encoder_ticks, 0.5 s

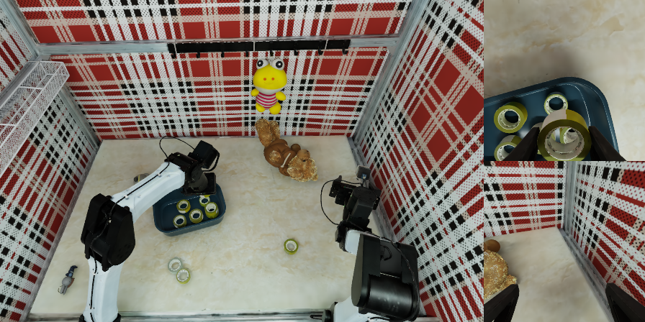R joints -16 90 31 45 4 -1, 414 -433 151, 91 -34 -24, -34 -94 4, 86. L joints -32 122 104 -53 -7 -31, 431 68 96, 33 -5 -94, 0 -100 6, 47. Camera -101 -70 904, 63 1 -78, -1 -100 -1
1871,3067,2400,2555,2097,2032,86,1688,3440,3233,1440,1970,1697,47

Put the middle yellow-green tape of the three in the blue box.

1871,3067,2400,2555,2097,2032,86,1696,3534,3263,1429,1958,1689,27
